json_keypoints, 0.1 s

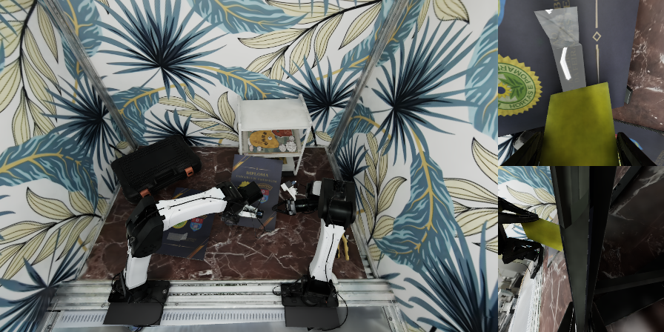R 322 -197 59, 0 96 -29, 54 -25 -81, 14. L 292 -14 111, 42 8 -91, -89 23 -39, 69. Camera -116 -67 895, 63 -1 -78, 2 -100 3
{"right": {"points": [322.2, -311.6, 94.2, 313.1, -192.6, 73.3, 331.5, -201.0, 45.6]}, "left": {"points": [241.8, -24.1, 219.4, 252.0, -4.3, 93.4, 331.2, -24.4, 127.9]}}

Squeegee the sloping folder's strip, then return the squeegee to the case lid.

{"right": {"points": [323.3, -313.9, 87.7, 316.3, -198.0, 55.9, 327.2, -203.4, 40.0]}, "left": {"points": [240.1, -32.0, 218.4, 257.4, -15.0, 95.1, 323.6, -32.6, 124.5]}}
